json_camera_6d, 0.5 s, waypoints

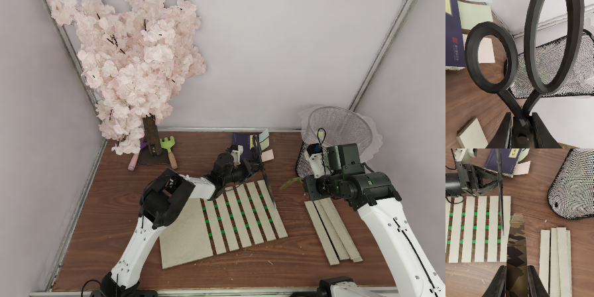R 261 110 756, -16 13 98, 97 -17 18, 21. L 147 70 998, 88 -22 43, 28 -48 -83, 22. Camera 888, 2 -66 -75
{"right": {"position": [0.261, 0.110, 0.756], "rotation": [-0.192, -0.977, 0.096, 0.969, -0.173, 0.178], "gripper": 0.021}, "left": {"position": [0.147, 0.070, 0.998], "rotation": [-0.384, -0.849, 0.363, 0.283, -0.483, -0.829], "gripper": 0.022}}

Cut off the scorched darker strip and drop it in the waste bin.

{"right": {"position": [0.262, 0.048, 0.718], "rotation": [-0.148, -0.989, -0.018, 0.976, -0.149, 0.159], "gripper": 0.000}, "left": {"position": [0.124, 0.054, 1.006], "rotation": [-0.472, -0.818, 0.329, 0.280, -0.493, -0.823], "gripper": 0.000}}
